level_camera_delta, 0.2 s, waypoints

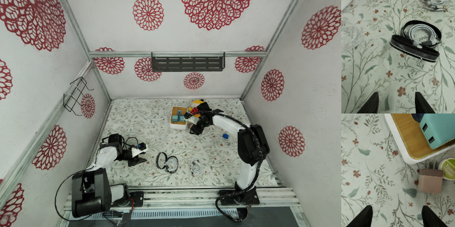R 153 794 526, -37 90 22, 52 0 85, 60. L -157 796 335, 72 67 20, 27 0 -96, 44. Camera 879, 0 77 64, 100 0 0

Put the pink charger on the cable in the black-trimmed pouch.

R512506530499506498497 L500500500500500500501
